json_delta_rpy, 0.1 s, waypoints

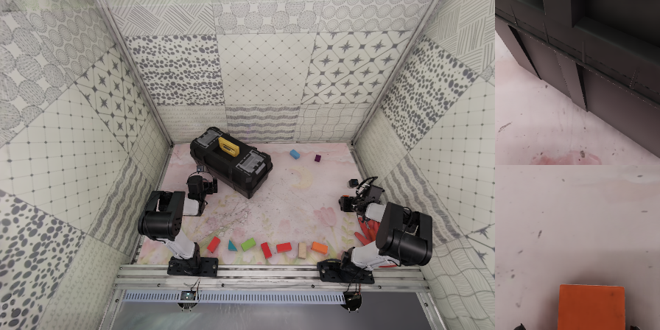R 307 -388 24, 60 1 -80, 0 -100 -1, 53. L 385 316 72, 88 8 -47, 6 -100 -5, 93. Camera -151 56 895, 61 4 -79, 4 -100 -2

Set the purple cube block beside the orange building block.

{"right": {"position": {"x": -0.7, "y": -0.5, "z": 2.0}, "rotation": {"roll": -0.1, "pitch": 0.0, "yaw": -0.4}, "grip": 0.58}}
